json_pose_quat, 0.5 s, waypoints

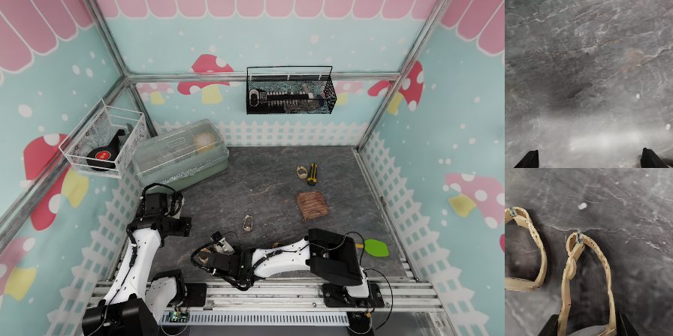R 127 148 30, 47 37 -80, 61 -79 -1, 36. L 221 325 100, 42 -4 -91, -9 -100 0, 71. Camera -122 47 861, 64 0 -77, 0 -100 0
{"right": {"position": [0.127, 0.148, 0.030], "rotation": [0.107, -0.899, -0.304, -0.296], "gripper": 0.036}, "left": {"position": [0.221, 0.325, 0.100], "rotation": [0.011, 0.975, -0.045, 0.216], "gripper": 0.071}}

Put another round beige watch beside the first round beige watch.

{"right": {"position": [0.132, 0.143, 0.022], "rotation": [0.094, -0.900, -0.300, -0.303], "gripper": 0.029}, "left": {"position": [0.220, 0.324, 0.100], "rotation": [0.008, 0.975, -0.045, 0.218], "gripper": 0.072}}
